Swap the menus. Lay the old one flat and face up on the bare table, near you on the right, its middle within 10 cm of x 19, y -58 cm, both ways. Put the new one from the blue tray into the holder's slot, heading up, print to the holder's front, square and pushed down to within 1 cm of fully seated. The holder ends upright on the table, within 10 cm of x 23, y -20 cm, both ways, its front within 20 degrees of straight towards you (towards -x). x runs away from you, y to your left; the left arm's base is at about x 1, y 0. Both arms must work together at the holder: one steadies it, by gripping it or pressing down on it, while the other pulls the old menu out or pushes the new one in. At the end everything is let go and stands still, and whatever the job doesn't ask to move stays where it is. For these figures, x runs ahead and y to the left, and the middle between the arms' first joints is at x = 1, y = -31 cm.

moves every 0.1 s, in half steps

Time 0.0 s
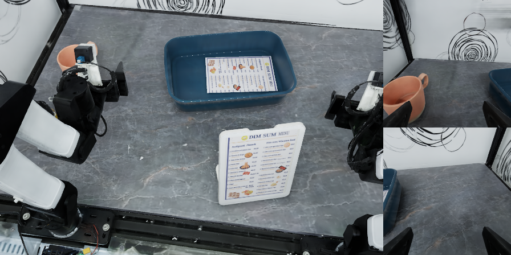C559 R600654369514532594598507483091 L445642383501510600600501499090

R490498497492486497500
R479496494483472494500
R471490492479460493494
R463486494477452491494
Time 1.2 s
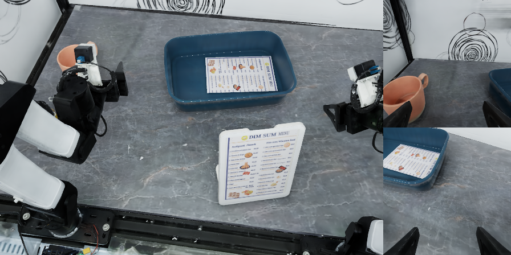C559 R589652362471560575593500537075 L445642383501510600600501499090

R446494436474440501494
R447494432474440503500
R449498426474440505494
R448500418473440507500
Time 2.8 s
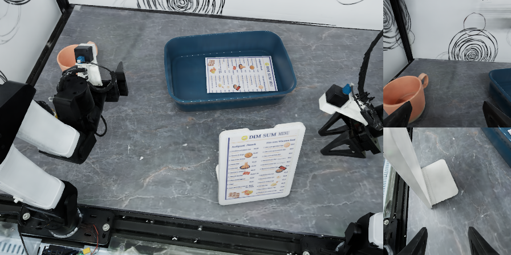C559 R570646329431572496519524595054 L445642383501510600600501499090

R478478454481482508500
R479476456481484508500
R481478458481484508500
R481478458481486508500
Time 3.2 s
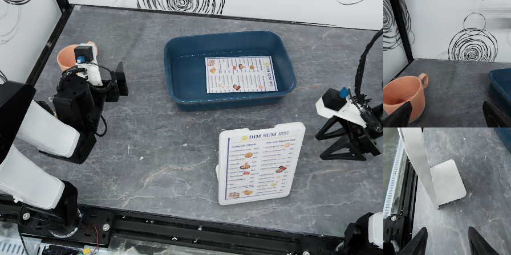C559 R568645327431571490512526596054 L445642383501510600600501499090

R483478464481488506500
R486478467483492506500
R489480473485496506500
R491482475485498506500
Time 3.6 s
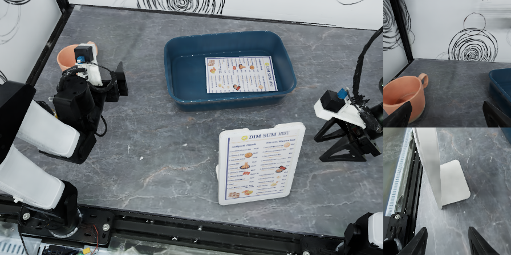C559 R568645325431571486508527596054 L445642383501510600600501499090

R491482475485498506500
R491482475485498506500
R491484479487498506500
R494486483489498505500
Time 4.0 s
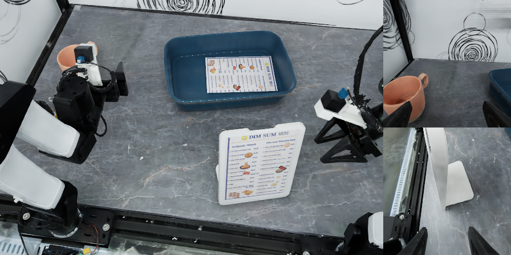C559 R567644324430570484507529595054 L445642383501510600600501499090

R494490487490500503500
R495494491494500503500
R498496496
hold
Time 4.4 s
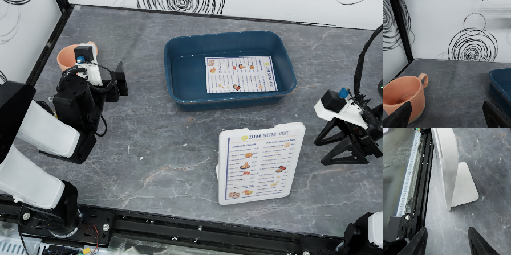C559 R567643322429568480506533594054 L445642383501510600600501499090

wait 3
R501502506
R499502508502504500500
R481504510502494500492
R463506511502486500492
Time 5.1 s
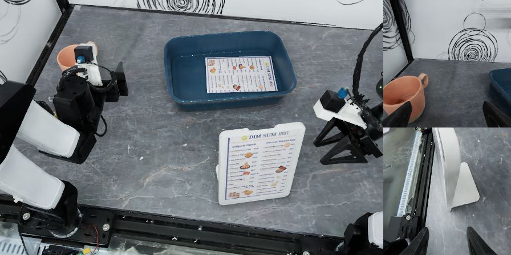C559 R565643322430568478504534594048 L445642383501510600600501499090

R447508513502480500491
R445510515502480502495
R454508516502488502495
R460508515502492502500
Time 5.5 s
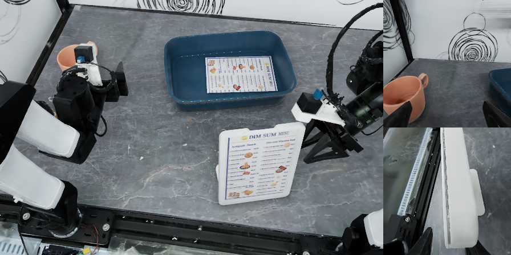C559 R557644321434568468490534593040 L445642383501510600600501499090

R465506510
R467504508502498502500
R471504508502498502494
R474504505502498502494
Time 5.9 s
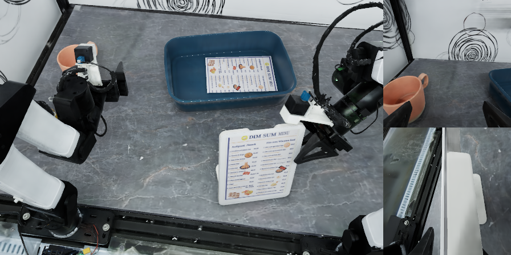C559 R553644321436568465486534593036 L445642383501510600600501499090

R483502508502502502487
R487502510502504502490
R491502511502504502482
R493502509502504502487
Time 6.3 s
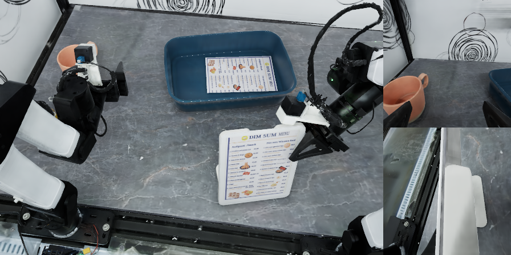C559 R551644321436569465485534593016 L445642383501510600600501499090

R495502509502504502481
R495500509500504502487
R495500509502504502488 L500514504487498492500
R495500509502504502488 L501528506474494483500
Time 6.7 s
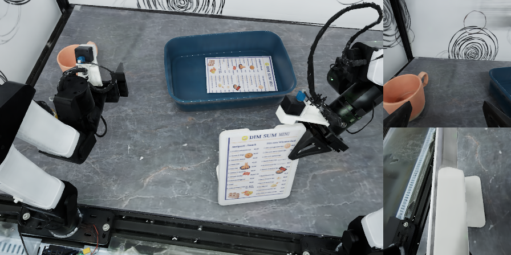C559 R551644321436568465486534593014 L445643383501513599600500499090

R496498500498504502490 L503534508465492474500
R497496494494504503490 L501538510460490471500
R491484511498510502490 L500548504454488469493
R486472530500518502490 L500558496448486470493
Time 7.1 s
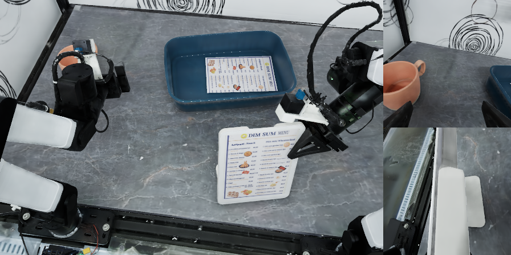C559 R551644322435569466489535593013 L445647385500529596599487504086

R461466543504526501490 L501554490448486470494
R437460548506532503490 L502548486448486470500
R443464531505526505490 L502538486461490477500
R435464530505530509490 L504534481461490477500
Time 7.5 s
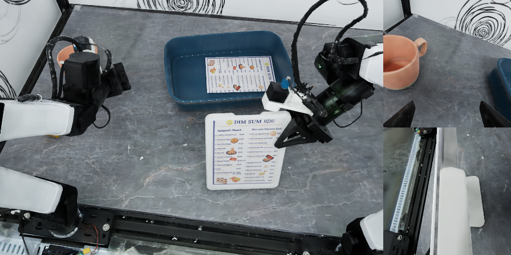C559 R544643327435572475500533594013 L446653384499549587596477514082

R427466533503536512490 L507532477461488475500
R412466537506538513490 L509522477458486473495
R401466532504538516490 L511518474456484471495
R402468536504540516490 L510520469452484472495
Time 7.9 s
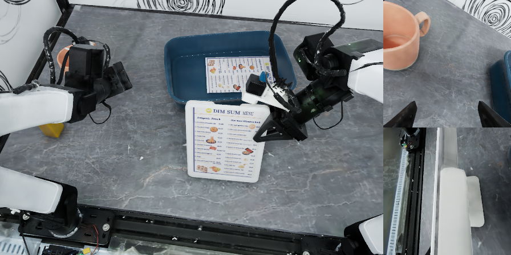C559 R532642330433573485514533593013 L447656382502565576592469524077

R404468540506542517490 L511522462450484472500
R406466542508538515490 L511526456448482472500
R407466546514536514490 L508530453446480472500
R416474541514528512490 L510530448444480473495
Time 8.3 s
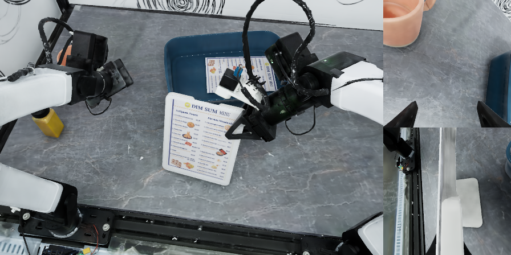C559 R517640332429570493526535590013 L450657378507579561585464538074

R427490531513522508490 L512526448444480475495
R461516523506518501490 L514520448446480474495
R486536516502516498490 L515516446447478476500
R502544516500512496490 L517514443445478477500
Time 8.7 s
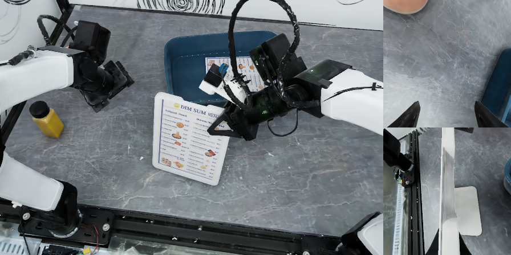C559 R510639333426567498529534589013 L452659373512590542577465553069

R506544515501510494490 L519512441445478477500
R509546511501508492490 L521508441445478477495
R511550509501506490490 L521506439443478479495
R513550506501506488507 L523504439443478479495
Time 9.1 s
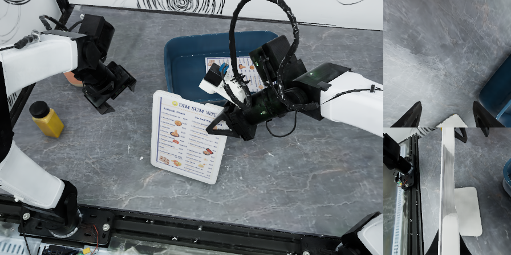C559 R509639333424565500529535589013 L456660368519596522568471567064

R515550506499506488500 L525502439443476479500
R515550506499506488514 L524500437441476479500
R517550506498506486509 L524496437441476481500
R522550499496506482518 L523492439441476481500
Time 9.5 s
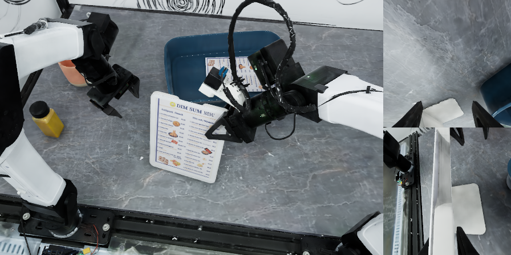C559 R509641333425566498529536588026 L460661363528596503559481578062

R525544491494504481511 L522492437439476481500
R532518494494502483512 L522490437439476481494
R532484502494502487505 L522488437438476483494
R530450518501502490500 L520484437440476483495
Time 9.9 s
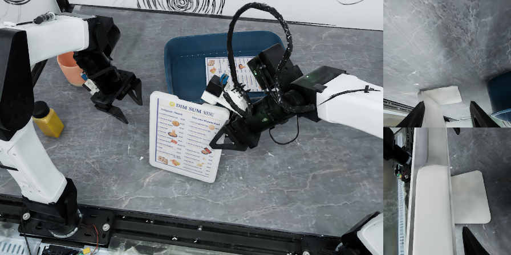C559 R513644330429571493533541585039 L464661357536592484550495586057

R524416535508502497500 L517482438440474485500
R518428532510500499500 L512482446450480488500
R515434526508500499500 L510480448450480488500
R510442519 L508480451450480490500
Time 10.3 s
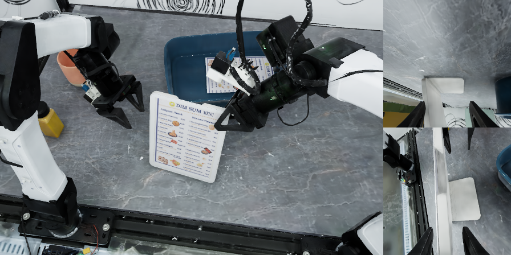C559 R514632334430571496534539585039 L466660353544585471543508590055

R507442523 L507480455455480491500
R503444526510500503491 L505480457457482493495
R501454524511500505491 L503478459463484492495
R501460524511500505494 L502478464465486494500
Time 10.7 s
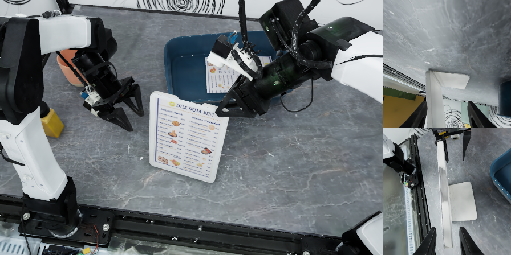C559 R514626337429571497535538586031 L466660350549580465539517591051

R497460527511498507500 L502480466467488496500
R497462525513498506500 L502482466467488496500
R497466523513498506500 L500482468469490498500
R498466520513498504500 L500482470471490497500
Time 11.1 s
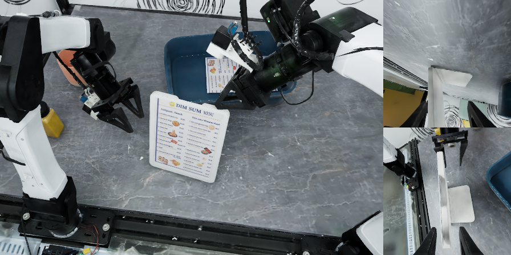C559 R513623339429570498535538586031 L467659349551577462536521591051

R498466520513498504500 L500482470471490497500
R499466522513498506500 L500482470471490497500
R500472520513498504500 L499482472471490497500
R500476518511498505500 L499484472474492499500
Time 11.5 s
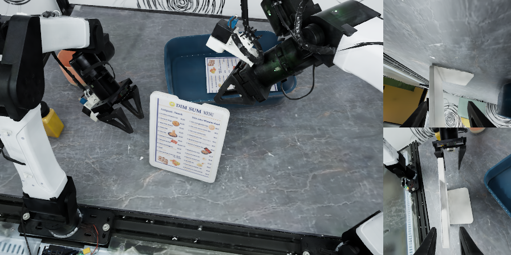C559 R513620341428570499534537587031 L467659348553575460535524591051

R500480514511498505500 L499484472476494499500
R500482514511498505500 L501482474478494501500
R501482512511498505500 L501482474478494501500
R501482512511498505500 L499484478480494500500
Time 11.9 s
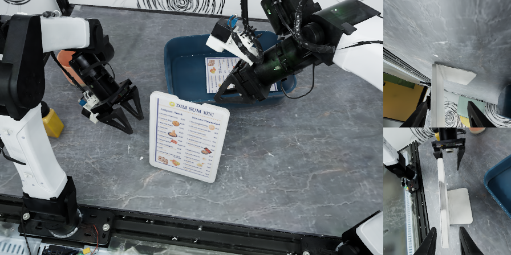C559 R513620341428570499534536587031 L467659347554573458534526590051

R499482512509500505500 L500488482484496500500
R499484508509500505500 L498492486488498501500
R499488506506500503500 L499494490494500501500
R498492502 L499496494
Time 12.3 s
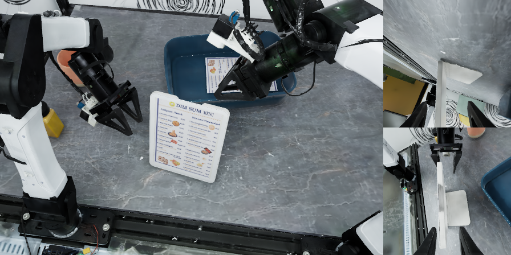C559 R513619342427569501533534588031 L467657345555570454532533589051

R500492500
R500494500
R500494498
R500494498
